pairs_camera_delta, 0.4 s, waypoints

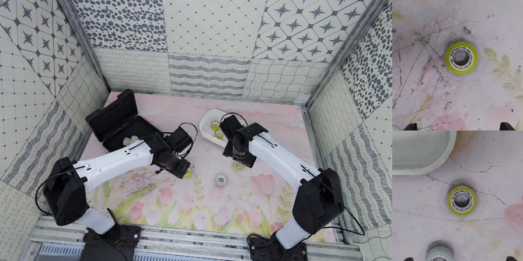R 175 107 845, 15 34 93, 87 40 -28, 65. L -74 146 828, 16 38 91, 85 43 -32, 67. Camera 886, 1 -57 -82

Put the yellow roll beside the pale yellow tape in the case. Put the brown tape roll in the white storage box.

R: position x=+2 y=+11 z=+2 rotation rx=-0.3 ry=+0.6 rz=+0.5 grip=+1 | L: position x=+14 y=-6 z=-2 rotation rx=+2.6 ry=-1.2 rz=-1.0 grip=+1
